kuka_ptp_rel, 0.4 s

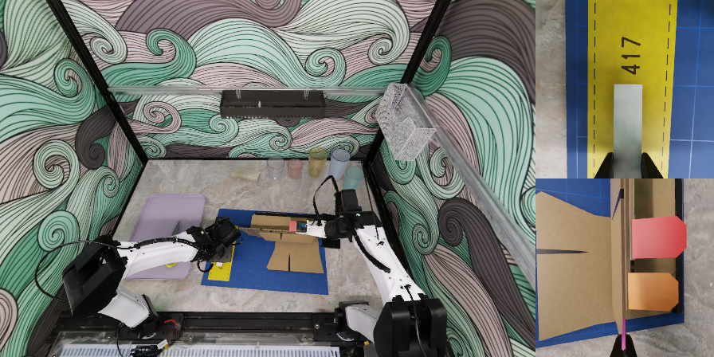R joints 5 69 52 -52 -22 -82, 252 -221 146, 31 40 -86, 95 -6 31, 1. L joints -48 90 48 -36 -16 -46, 228 110 46, 35 1 -94, -3 -100 -2, 18. Camera -127 -68 887, 65 1 -76, 1 -100 0

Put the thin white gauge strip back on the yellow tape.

R: PTP_REL {A1 2.43, A2 -10.94, A3 -11.41, A4 1.24, A5 0.86, A6 2.43}
R: GRIP(0.0)
L: PTP_REL {A1 0.16, A2 2.07, A3 -2.74, A4 4.91, A5 0.22, A6 -0.04}
L: GRIP(12.3)
